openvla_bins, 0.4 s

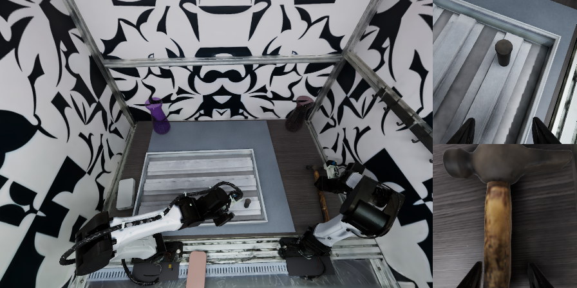R 527 207 922, -7 24 97, 99 15 3, 44. L 50 270 760, 56 23 79, 44 72 -53, 56. Camera 880, 0 -60 -80

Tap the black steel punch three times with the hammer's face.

128 127 129 131 127 129 125 128 128 128 128 128 128 157
